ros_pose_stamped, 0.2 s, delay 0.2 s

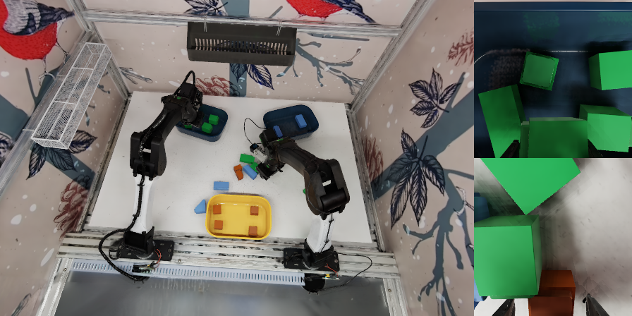R 339 -142 22, 7 8 -99, 70 -72 0, 52. L 560 190 61, 39 -10 -92, -28 -96 -2, 46. Camera -121 -16 978, 48 1 -88, 6 -100 2
right_pose: {position: {x: 0.3391, y: -0.1422, z: 0.0220}, orientation: {x: -0.925, y: -0.376, z: -0.049, w: 0.022}}
right_gripper: {position: 0.0522}
left_pose: {position: {x: 0.5596, y: 0.1901, z: 0.0605}, orientation: {x: 0.969, y: -0.141, z: 0.204, w: 0.021}}
left_gripper: {position: 0.0459}

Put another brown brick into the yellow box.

right_pose: {position: {x: 0.3431, y: -0.1404, z: 0.0200}, orientation: {x: -0.926, y: -0.372, z: -0.056, w: 0.023}}
right_gripper: {position: 0.0478}
left_pose: {position: {x: 0.5633, y: 0.1888, z: 0.0505}, orientation: {x: 0.968, y: -0.140, z: 0.208, w: 0.023}}
left_gripper: {position: 0.0011}
